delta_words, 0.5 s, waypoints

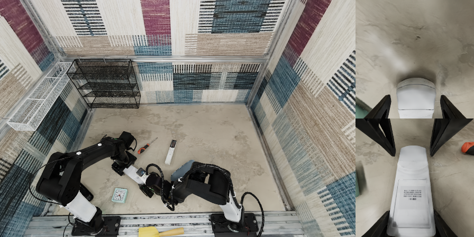R -185 875 305, -69 56 46, 56 1 83, 54. L -278 860 366, 0 100 0, 56 0 83, 67. Camera 890, -1 77 64, 100 1 0

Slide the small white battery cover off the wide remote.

R right 0 tipaway 0 close 18 L down 4 tipnear 1 close 1
